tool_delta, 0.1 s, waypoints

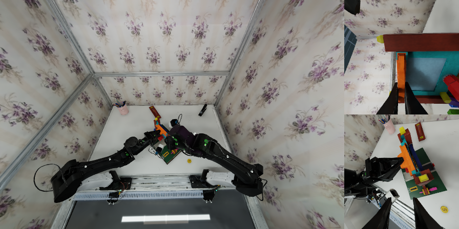R -17 575 296, -52 70 49, 85 36 39, 36. L -87 630 381, 74 0 67, -2 100 2, 9. Camera 883, 0 76 65, 100 0 0

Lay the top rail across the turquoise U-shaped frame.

R500500500500499499501 L500501507499500501491
